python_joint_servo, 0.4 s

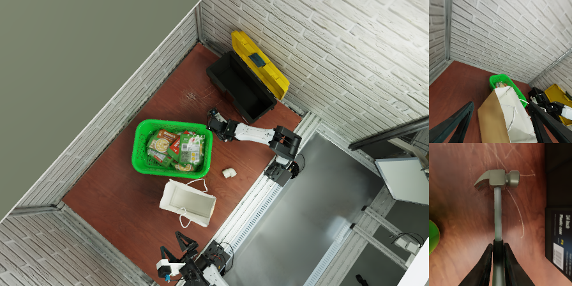R joints 16 96 59 -38 17 30, 339 -258 49, 30 -21 -93, -30 -95 12, 17. L joints -5 29 66 -48 9 -27, 185 258 393, 95 -23 -21, -11 -87 47, 88. Camera 171 26 1443, 11 -14 -98, -78 -62 0
right.servo_j([0.286, 1.680, 1.027, -0.671, 0.290, 0.521])
right.gripper.move(0.017)
left.servo_j([-0.086, 0.508, 1.145, -0.840, 0.150, -0.480])
left.gripper.move(0.088)

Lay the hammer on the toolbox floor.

right.servo_j([0.296, 1.632, 1.068, -0.690, 0.341, 0.538])
right.gripper.move(0.000)
